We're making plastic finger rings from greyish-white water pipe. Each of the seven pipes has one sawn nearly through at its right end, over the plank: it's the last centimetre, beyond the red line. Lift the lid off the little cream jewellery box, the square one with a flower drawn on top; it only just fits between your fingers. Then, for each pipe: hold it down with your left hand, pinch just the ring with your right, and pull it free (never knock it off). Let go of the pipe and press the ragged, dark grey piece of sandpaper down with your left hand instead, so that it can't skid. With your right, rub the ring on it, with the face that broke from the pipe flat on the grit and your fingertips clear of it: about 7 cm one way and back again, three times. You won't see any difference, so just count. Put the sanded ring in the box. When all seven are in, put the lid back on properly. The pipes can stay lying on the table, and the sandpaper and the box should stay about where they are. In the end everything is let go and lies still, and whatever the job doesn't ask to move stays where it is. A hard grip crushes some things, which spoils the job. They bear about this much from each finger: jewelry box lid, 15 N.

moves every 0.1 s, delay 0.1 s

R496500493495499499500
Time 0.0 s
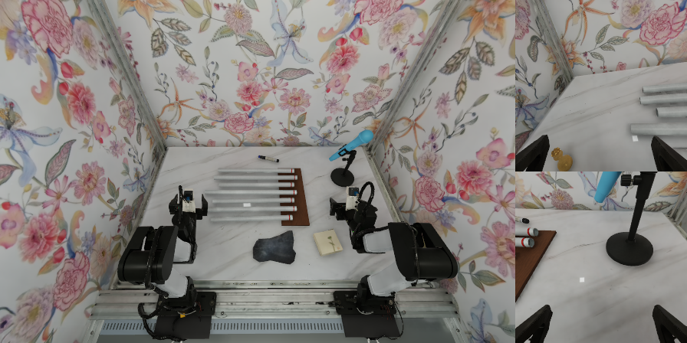C550 R597702383498537593600498502095 L435688379484510598597521513095

R493500487490498499500
R489498477483497498500
R485500471478497497500
R484507466472496496500
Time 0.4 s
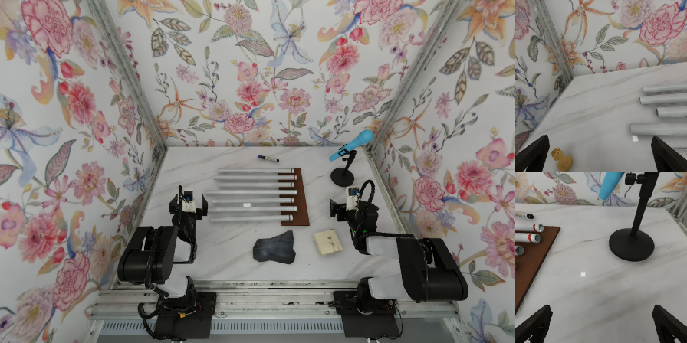C550 R595698379497543590600498505095 L435688379484510598597521513095

R485516461467497496500
R487522456464497496500
R487521452463497495500
R487517451464498495500
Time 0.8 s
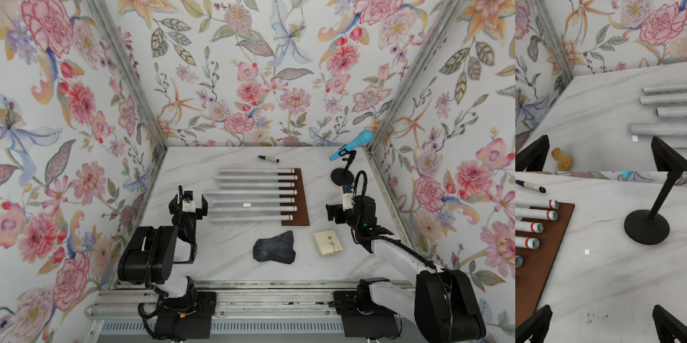C550 R589697371493563577599497511095 L435688379484510598597521513095

R488513451465498495500
R489510451466498495500
R490508451467498495500
R490511452468499495500
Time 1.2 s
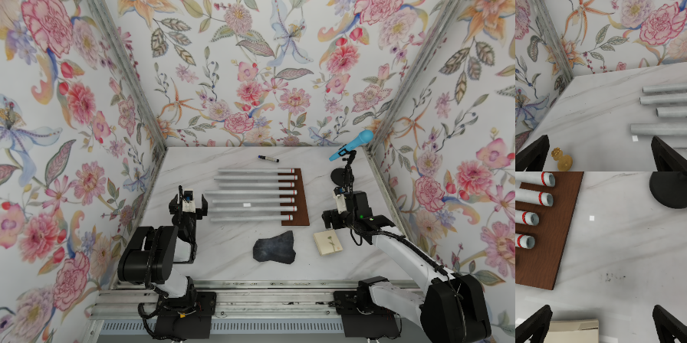C550 R582698360492583555598498518095 L435688379484510598597521513095

R492511455471499495500
R497510464478500495500
R499509470483501496500
R498508476487501497500
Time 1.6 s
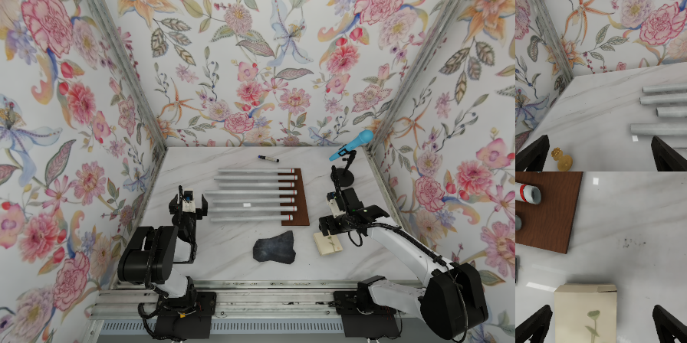C550 R579700349494594533598499521095 L435688379484510598597521513095

R497507481490500498500
R497506485492500499500
R498503489494500499500
R498504490494500499500
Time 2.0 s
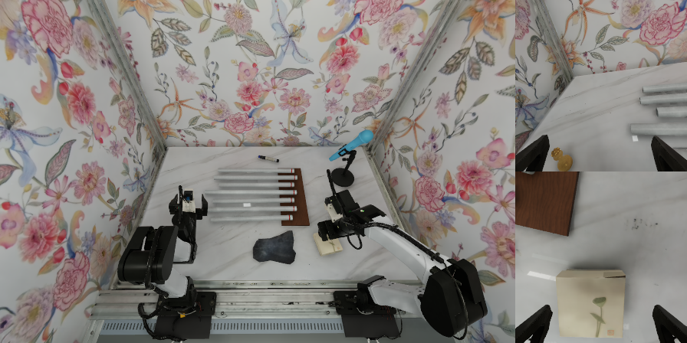C550 R578702345496597526598499522095 L435688379484510598597521513095

R497505489494500499500
R497506489494500499500
R497507488494500499500
R499506489494500499500
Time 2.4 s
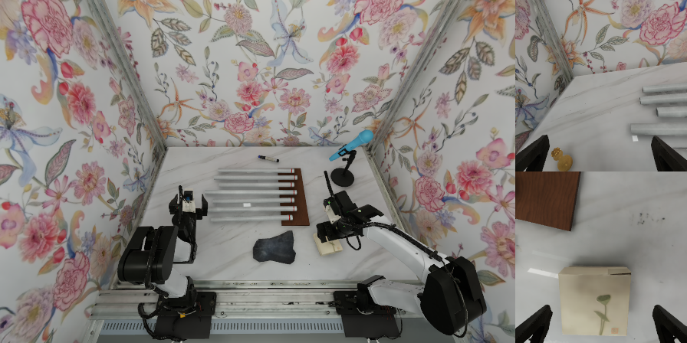C550 R577703343496597523597499522095 L435688379484510598597521513095

R500505490495500499500
R501505491495501499500
R501504491496501499500
R501504491496500499500
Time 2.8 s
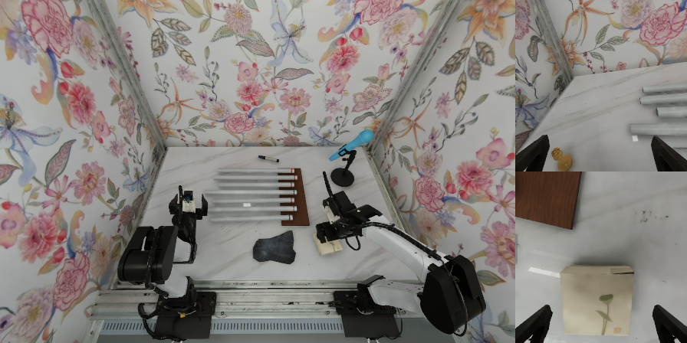C550 R576704343496597522598499522095 L435688379484510598597521513095

R501504492496500499500
R502504493496500499500
R502503494497500499500
R501502496
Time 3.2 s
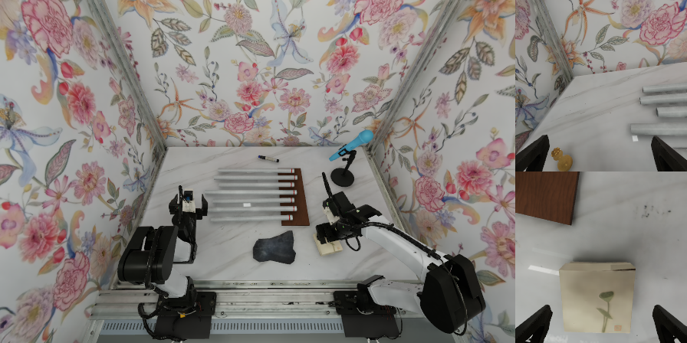C550 R577704342497598520598499522095 L435688379484510598597521513095

R500501498
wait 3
R499502499
R498504497
R497506497
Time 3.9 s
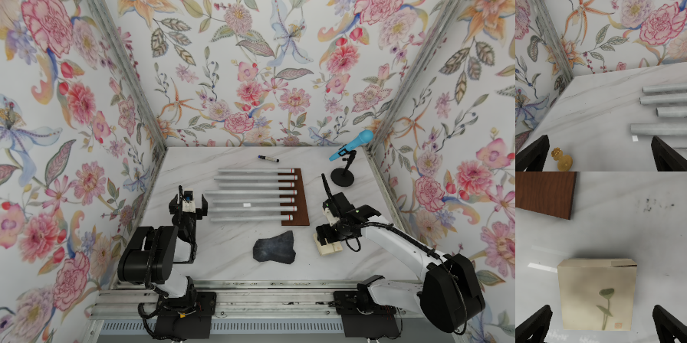C550 R577705340497598518598499522095 L435688379484510598597521513095

R497506498
R497503501
R497502503
R496501503503500501500
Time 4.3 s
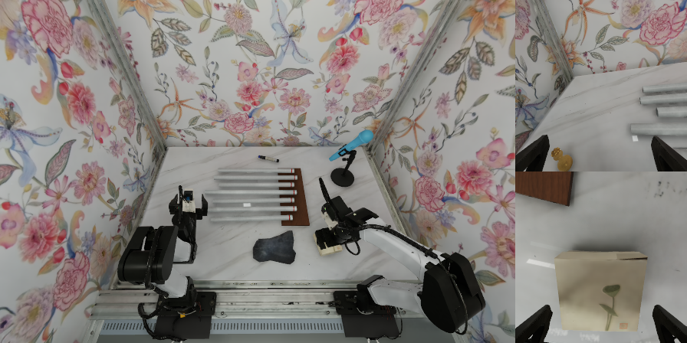C550 R576708338498599516597498522095 L435688379484510598597521513095

R496501504503500501500
R497501505503500501500
R498500506504500501500
R499500506503500501500
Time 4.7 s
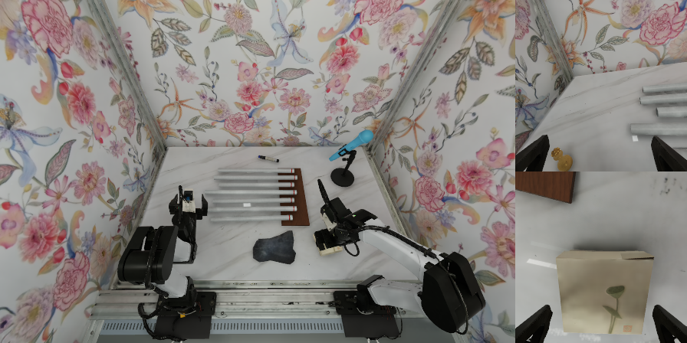C550 R576709337498599516597499523095 L435688379484510598597521513095

R499499506503500501500
R498498506503500501500
R499498506503500501500
R499498505
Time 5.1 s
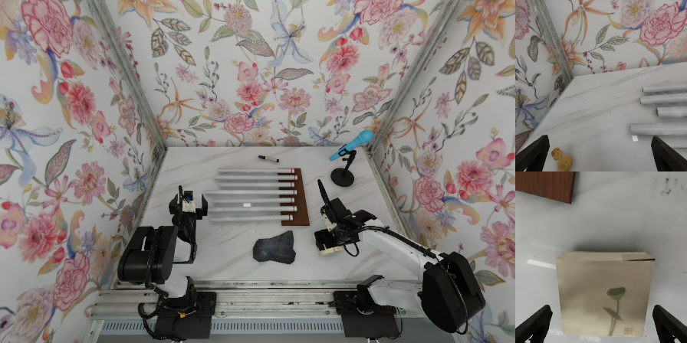C550 R576709337497599516597499523095 L435688379484510598597521513095

R499498504
R500498503
R500498502
hold
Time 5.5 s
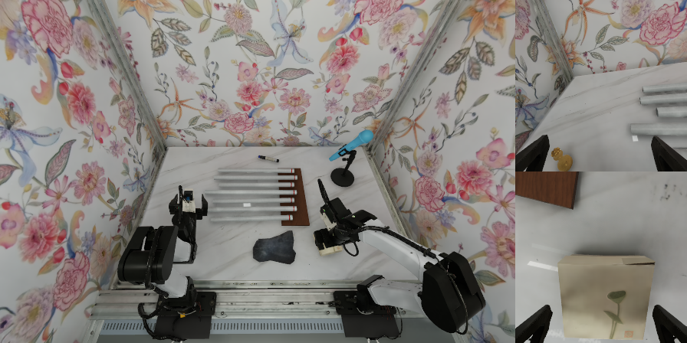C550 R575709338497598518597499523095 L435688379484510598597521513095

hold
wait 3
R501503500
R502505501
R501507500
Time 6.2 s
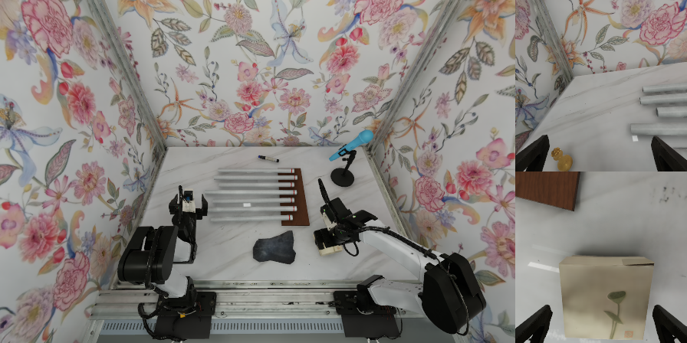C550 R575709338496598519597499523095 L435688379484510598597521513095

R501508501
R501510501
R501511501
R501513501
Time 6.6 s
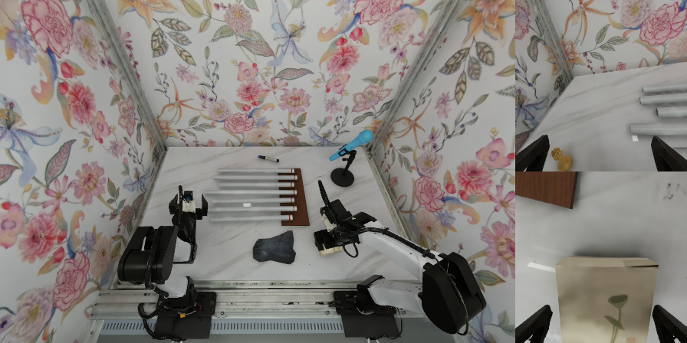C550 R575711338496598519597499523095 L435688379484510598597521513095

R501514502
R501511502
R500507502
R500503502500500500495
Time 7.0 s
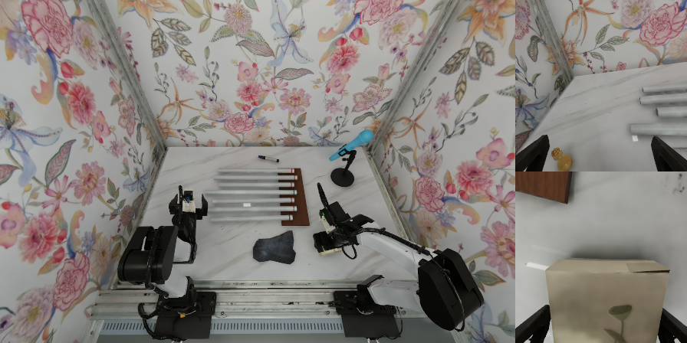C550 R575714338496598519597499523095 L435688379484510598597521513095

R501503502500500499495
R501503500499500499495
R502503500499500499495
R501502499499500499495
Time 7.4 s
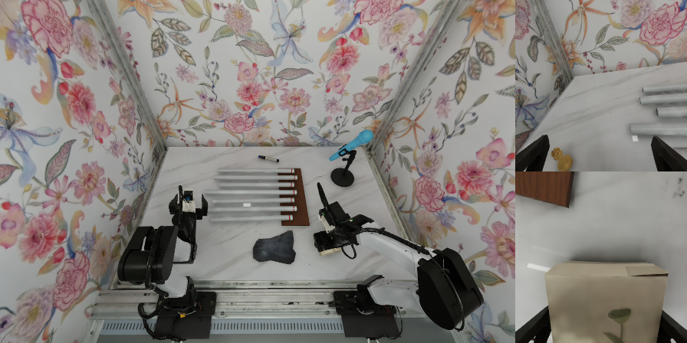C550 R575714338496598519597500523088 L435688379484510598597521513095

R501501500
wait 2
R500497501
R499494503
R499490503
R498486504
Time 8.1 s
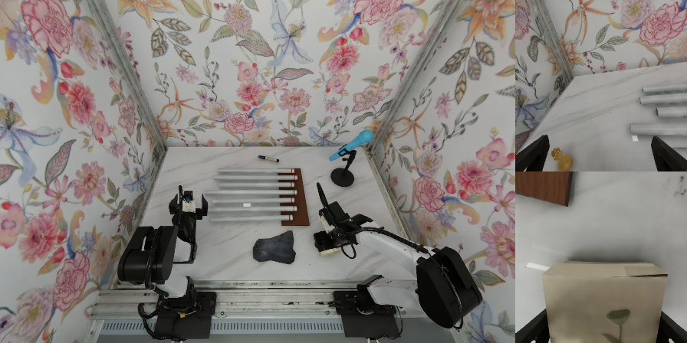C550 R575715338496598519597499523087 L435688379484510598597521513095

R498482504
R499480504
R499478502
R500476501
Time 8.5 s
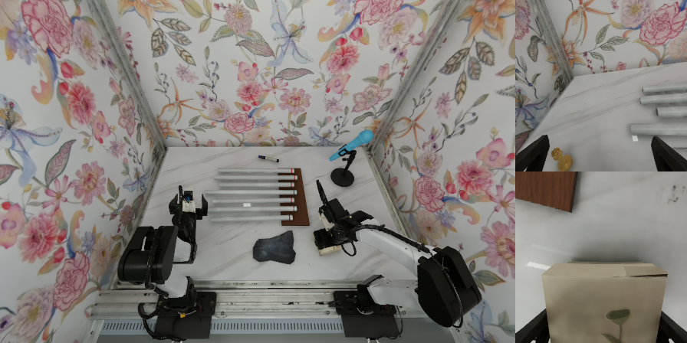C550 R575712339497598518597499523087 L435688379484510598597521513095

R500474500
R501473499
R501479499
R501485499
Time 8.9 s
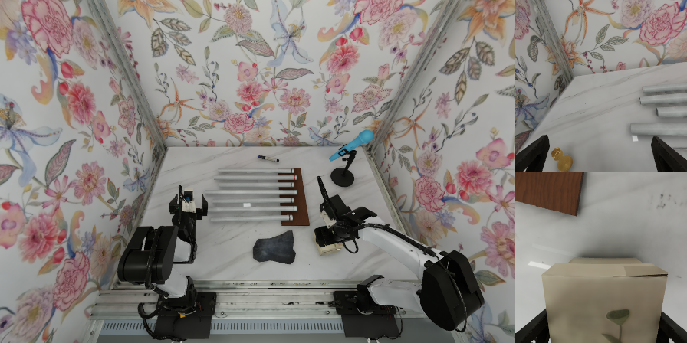C550 R575706339497598518597499523087 L435688379484510598597521513095

R501490499
R500491500
R499490502
R499491503
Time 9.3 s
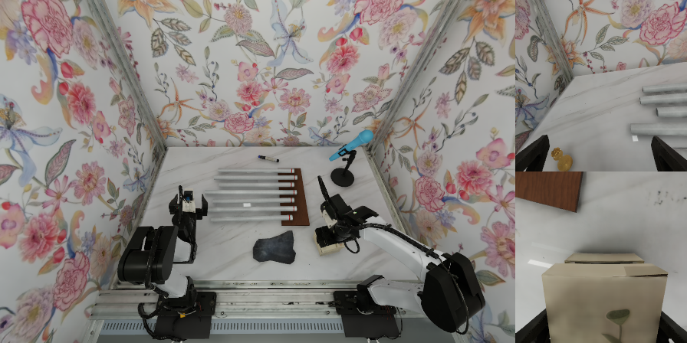C550 R575705339497599517597499523087 L435688379484510598597521513095

R499494502
R500498500
hold
hold
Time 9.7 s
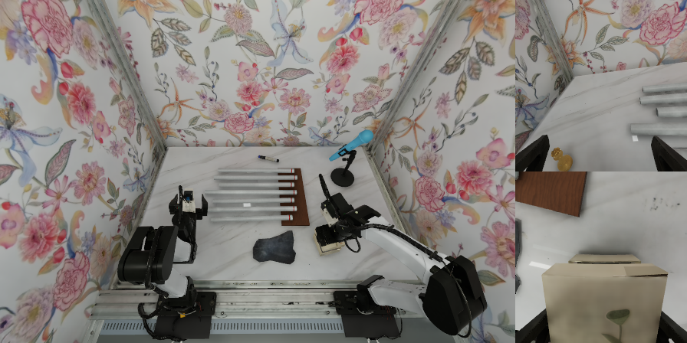C550 R575703339496598519597499523087 L435688379484510598597521513095

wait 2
R509497502500503500500
R518494503500505500500
R531492504500508500500
R538491504500509501500
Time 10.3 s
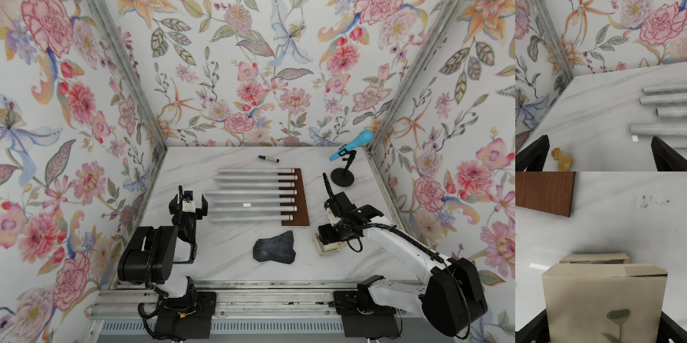C550 R579702340498598519598499518087 L435688379484510598597521513095

R528493502499506501500
R528497501499504501500
R529500502499504501500
R529501502499504502500
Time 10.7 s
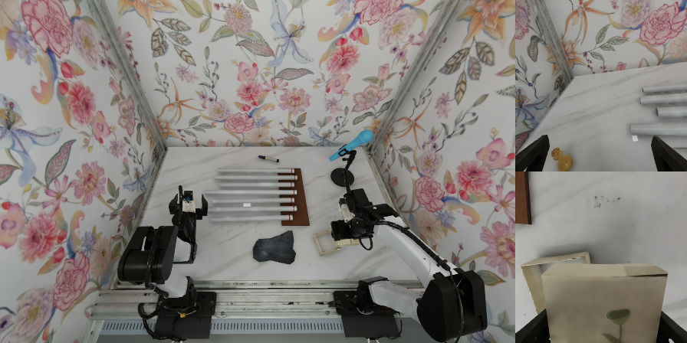C550 R590700341501598519600498507087 L435688379484510598597521513095

R531504502499505502500
R531507503499504502500
R522507502500502502500
R515516503500500502500
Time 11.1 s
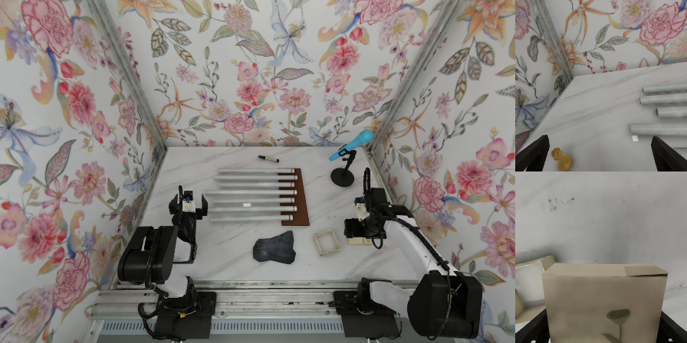C550 R603701341504598519600497496087 L435688379484510598597521513095

R510523504500499502500
R508534502500500503500
R507539502
R503536503501500503500
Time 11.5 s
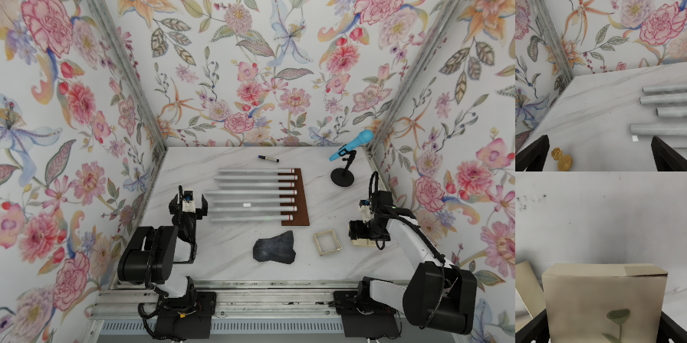C550 R608707341504598517600497494087 L435688379484510598597521513095

R502531506502500502500
R500524507503500502500
R499519506503500502500
R498513504503499502500
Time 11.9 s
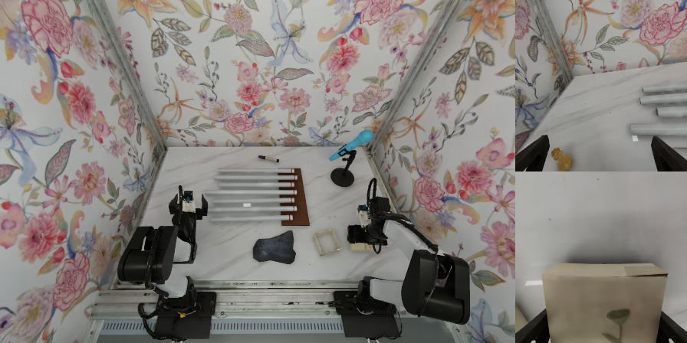C550 R609715341504599517600497494087 L435688379484510598597521513095

R498509503
R497507501501499503508
R497507499500500503508
R496507498499500503505
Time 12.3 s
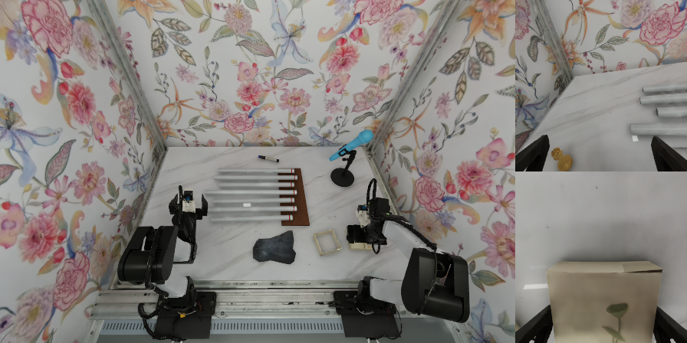C550 R609716343504598519600497494091 L435688379484510598597521513095

R496507497
R497507497
R498504498
R499493499 L506501499498503501500
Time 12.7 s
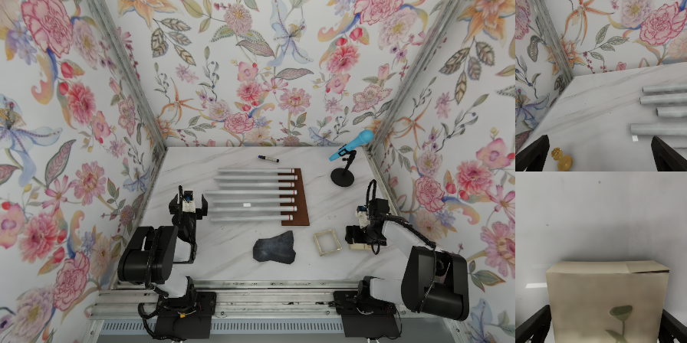C550 R609718342502598519600499494094 L435688379484510598597521513095

R499482500 L512502499497506502500
R500468500 L521502497494511503500
R501456502 L529503496493515504500
R496457504503496501500 L535505495491519505460
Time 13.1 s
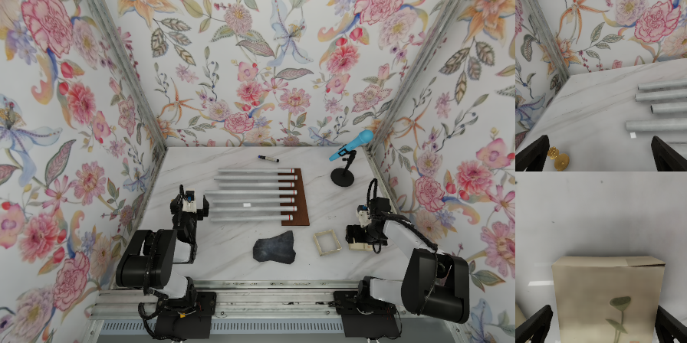C550 R609714342502598519600499494094 L438688378489512599597522508095

R490465501503492504500 L538510495488521506460
R483476499504487507500 L540513495486522506460
R478481502506483509500 L542511496487522506479
R474483508509480510495 L542508497488523506490
